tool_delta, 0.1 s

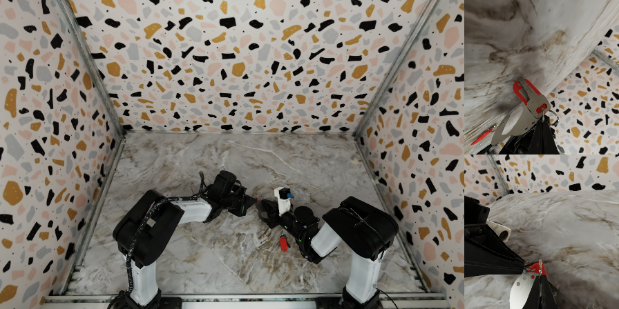R 141 813 450, -61 22 76, 79 25 56, 2. L 99 806 456, 77 54 34, 16 -67 72, 2. Camera 875, 2 77 64, 100 -2 0

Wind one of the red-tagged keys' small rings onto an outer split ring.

R500500500500500500498 L499502500499500501498
